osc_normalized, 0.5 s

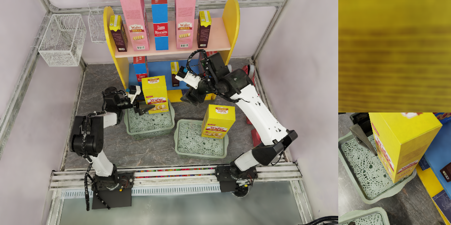R 284 -68 331, 32 60 -73, 90 -44 2, 71. L 353 95 192, 15 -99 -3, -99 -15 0, 87. Camera -155 24 992, 47 -2 -88, -7 -100 -2

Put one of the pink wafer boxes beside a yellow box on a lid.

[-0.002, 0.001, 0.000, 0.004, 0.005, -0.001, -0.87, -0.002, -0.004, -0.001, 0.007, 0.004, -0.004, -0.88]
